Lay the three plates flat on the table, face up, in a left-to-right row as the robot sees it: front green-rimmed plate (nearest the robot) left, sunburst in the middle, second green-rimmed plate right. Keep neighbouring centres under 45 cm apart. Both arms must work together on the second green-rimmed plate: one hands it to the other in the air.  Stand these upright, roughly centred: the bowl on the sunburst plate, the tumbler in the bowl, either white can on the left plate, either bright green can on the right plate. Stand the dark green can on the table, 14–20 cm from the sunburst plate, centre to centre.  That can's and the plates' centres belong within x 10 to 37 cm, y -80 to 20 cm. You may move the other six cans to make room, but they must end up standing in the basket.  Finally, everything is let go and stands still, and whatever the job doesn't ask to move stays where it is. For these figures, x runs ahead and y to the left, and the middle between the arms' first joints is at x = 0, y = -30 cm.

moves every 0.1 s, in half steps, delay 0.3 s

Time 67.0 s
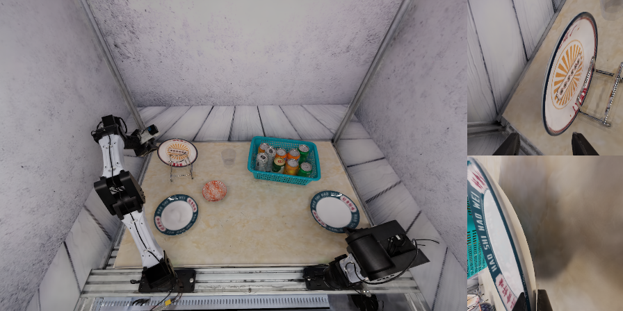C549 R617710332480561577523579443006 L408662416546566559548538421044

R469518498500500515495 L502496501
R469514494498498514495 L500494500
R468512489494496513495 L500496500
R468510489494496513495 L500496500
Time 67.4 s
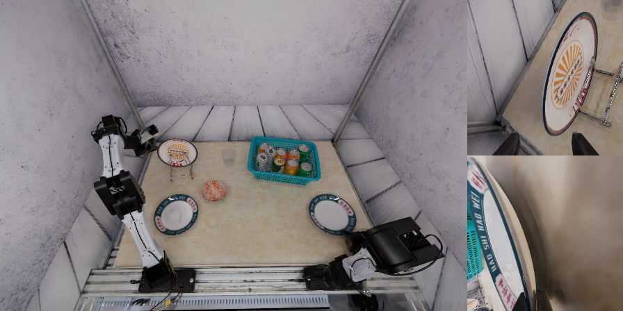C549 R617716333480559578519581444006 L408662416546566559548538421044

R465506491492496514514 L502496501
R463502492492496514511 L500496500
R464496495492496514516 L500496500
R461488498493496517507 L500496500
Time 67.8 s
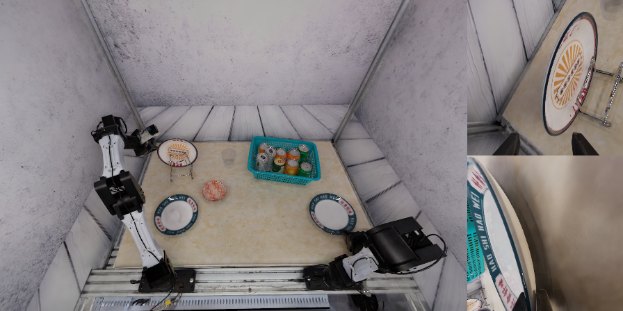C549 R617716333481558579520581445007 L408662416546566559548538421044

R463488482495498519500 L500496500
R468488466494498521500 L500496500
R471478453494498523500 L502496501
R474466452496496522500 L502496501
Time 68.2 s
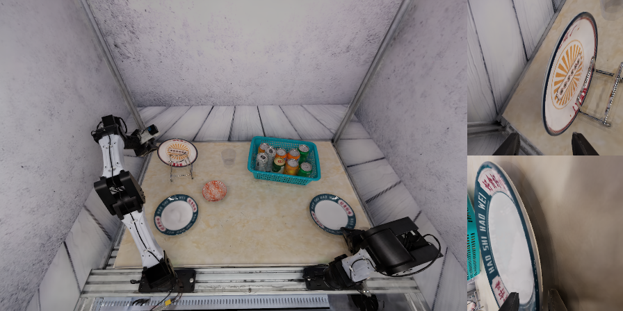C549 R618715334482560578524580445024 L408662416546566559548538421044

R463466461498492522500
R449464474498490524500
R442462485499490527500
R447458488499492527500
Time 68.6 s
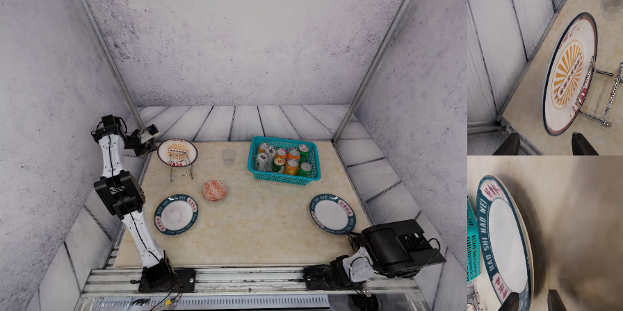C549 R622712327486561578523579443024 L408662416546566559548538421044

R457456491500496523500
R459460491500496523500
R456464493502498523500
R458464493502498525500
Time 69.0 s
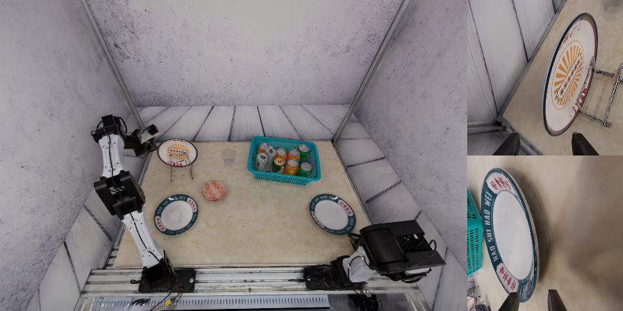C549 R621709325483562577524578443024 L408662416546566560547539421044

R460464494502498525500
R462464494500498523500
R462470496500498523500
R459476497500498523500
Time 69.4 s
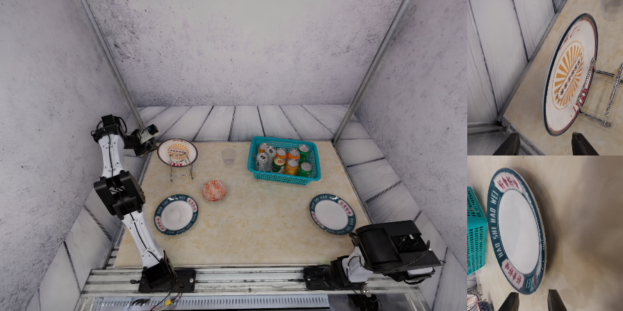C549 R620706324482561577524578443024 L408662416546566560547539421044

R461480498502498523500
R463482498503498521500
R463482498503498521500
R463482498502498523500
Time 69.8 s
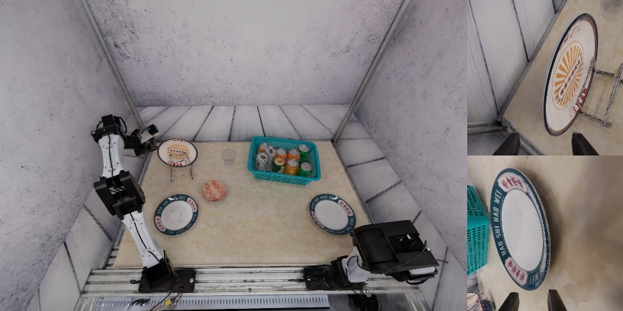C549 R620705324482562577524578442024 L408662416546566560547539421044

R465482499503498521500
R469484500501500521500
R471488501501500519500
R477490502500500516500
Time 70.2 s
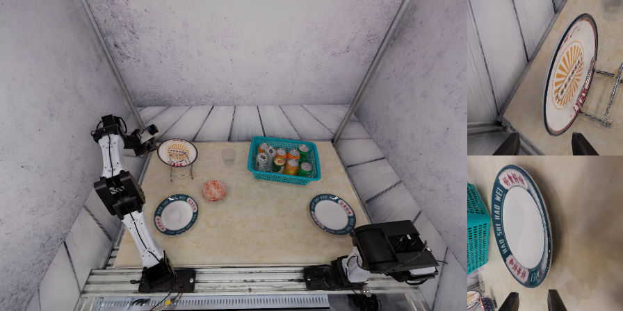C549 R619704324480561577523579443024 L408662416546566560547539421044

R483492502501500513500
R489496501500500506500
R494498500
hold
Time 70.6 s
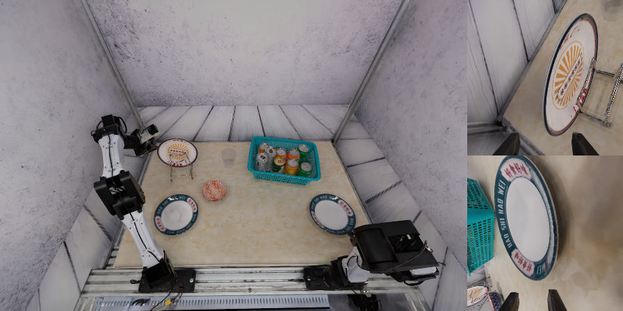C549 R616703324476560577518580443024 L408661416546566560547539421044

hold
hold
hold
R497496510501496498540 L505512512
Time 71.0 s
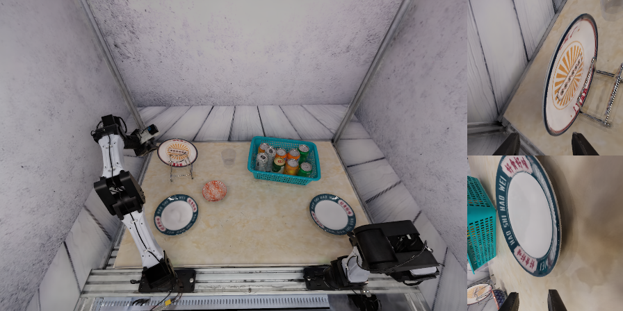C549 R615702324475559577517580443024 L408661416546566560547539421044

R493490519500490494540 L515524523
R485482533499482489534 L521540537496498499500
R484474543500476484514 L531558546492498498500
R482470553501472482507 L529570545488498497500
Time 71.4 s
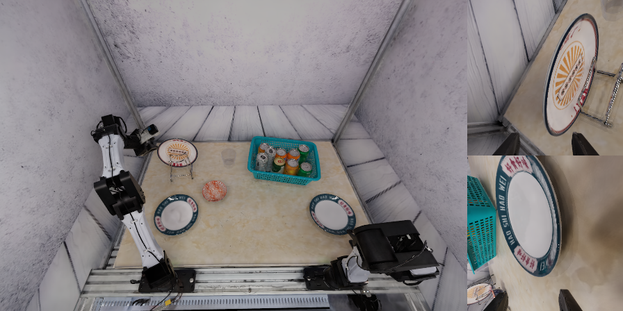C549 R614702324474560576518580443063 L408661417545565561547540422044

R485468558501470480500 L518582542486496498500
R482468561502470478500 L500580531486494498500
R483468562502470476500 L490566520487492501500
R485468562500470475500 L489552511489494501500
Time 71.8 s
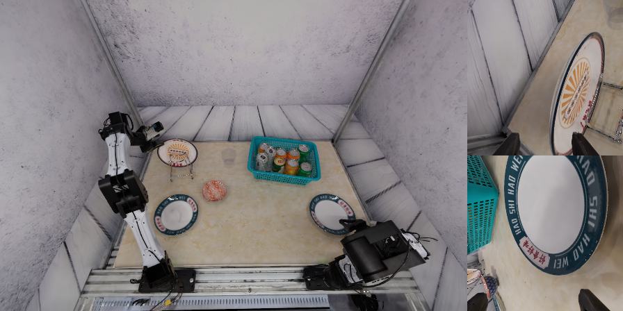C549 R609699330466562570533578447076 L414661422547563561546542422044

R487470563501470473500 L490552508489494501500
R489472565501472471500 L490554506487496501500
R489476565501472471500 L492554506487496501500
R490476568502474469500 L493552504487496501500
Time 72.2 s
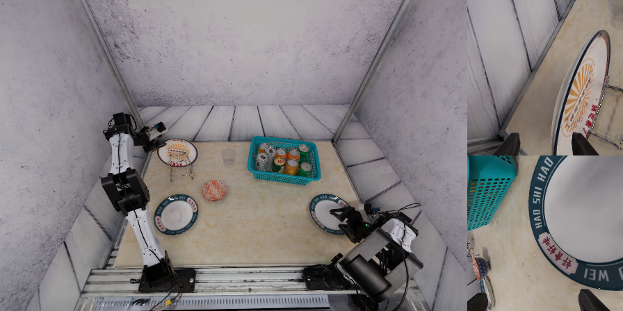C549 R602692341455566561552574458076 L415664424547563562547541422044

R491478572504474470500 L495542503490498499500
R489478574506474469500 L500524500494498500460
R488478575506474469500 L502506499498500499460
R488478577506476469500 L502498499500500500478
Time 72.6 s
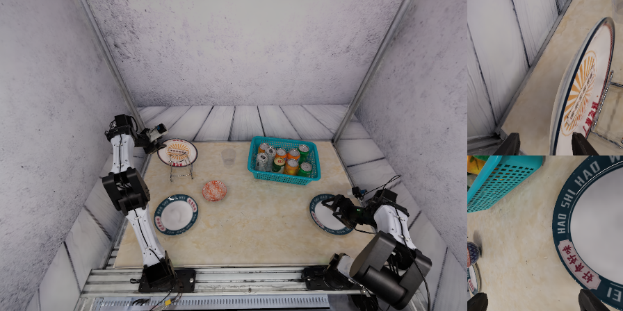C549 R596688349451571551567568470076 L413669425546566560548538421044

R487478579508476469500 L502494499500500500495
R485480579508476469500 L502494499500500500495
R485480579511476468500 L502494499500500500495
R483480580511474468500 L502480501
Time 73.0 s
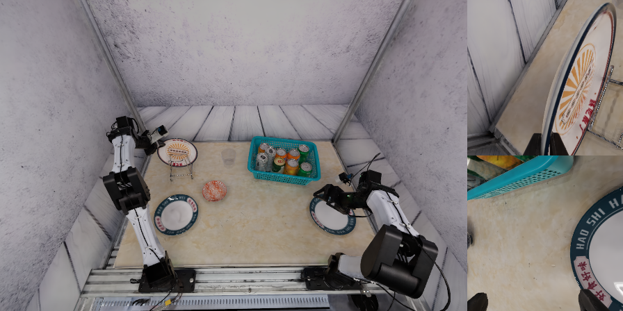C549 R590685358451576542578560484076 L413671425545567559549537421006

R479482577511474468500 L502466501
R477484577511472468500 L512446503502500492495
R476488574508472469500 L524430504504500485495
R476488574508472469500 L544418506505500472495
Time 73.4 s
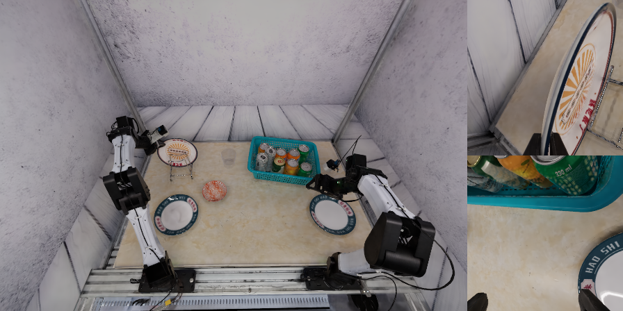C549 R585681369453581536586551498076 L413670425545568558548536420006

R476488574508472469500 L562410506508500461495
R488494553509480475500 L557428505507504465495
R486494552509478475500 L561424506508504461495
R483494556507476473500 L564410507513502458495
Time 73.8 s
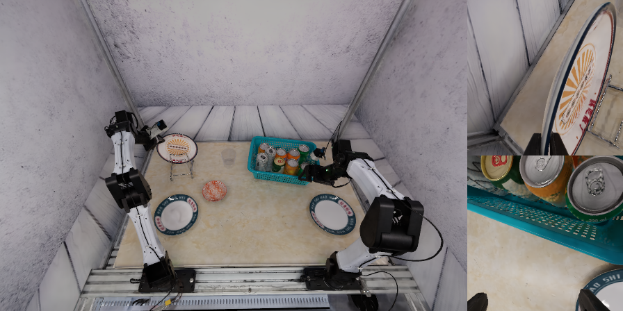C549 R579679379458585530591540514076 L416663426546566560553534422006

R472490573510470470500 L564406507516502457495
R467492576510468470500 L564402507517504459495
R471496571510468470500 L555388502521504466495
R473498569508468469500 L548382498524506471495
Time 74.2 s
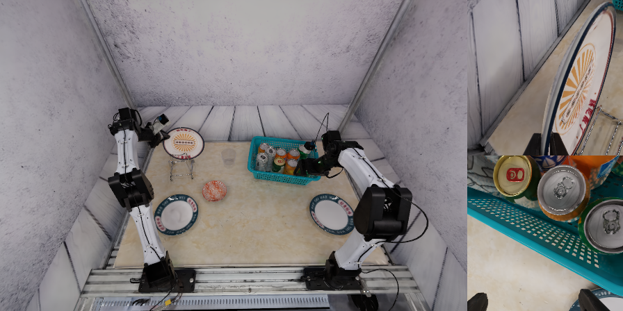C549 R574677387462589527591531526076 L423661428555560559559522422006

R474500568510468470500 L537390493524506480495
R475502562510470472500 L525402490524508486495
R481504547509476475500 L518412488523508490495
R487506540508480479500 L516420488520508493495
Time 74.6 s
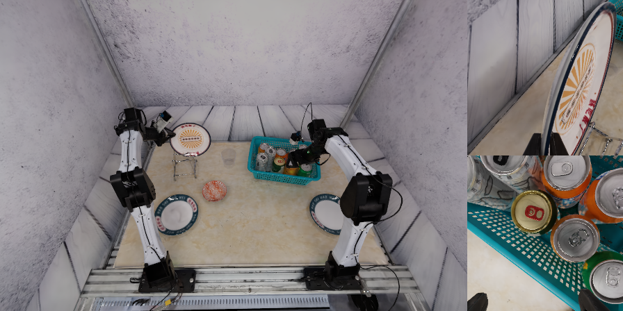C549 R568675397468591524589521541076 L428658430559554560563516424006

R491508535507484481500 L514422487520508493495
R491508535507486483500 L514422487522508494495
R491510533508488486500 L513424489520508495495
R492510529507490488500 L509442490516506496495
